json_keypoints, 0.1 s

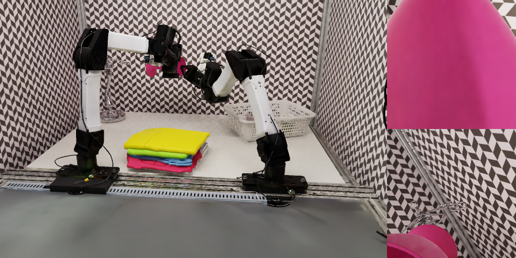R 491 43 287, 64 70 31, 73 -44 -52, 8. L 461 68 305, 89 -19 -41, 40 -6 91, 89. Camera -955 -148 541, 93 10 -34, 10 -99 0
{"right": {"points": [413.8, -40.4, 249.9, 481.0, 49.6, 294.6, 501.2, 37.3, 280.2]}, "left": {"points": [354.2, 91.1, 353.6, 483.3, 64.4, 354.4, 439.2, 71.3, 254.8]}}

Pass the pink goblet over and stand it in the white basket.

{"right": {"points": [414.1, -40.9, 253.0, 484.0, 46.9, 297.0, 499.7, 38.0, 284.3]}, "left": {"points": [324.4, 95.9, 369.1, 453.9, 70.2, 373.4, 411.5, 76.4, 271.8]}}
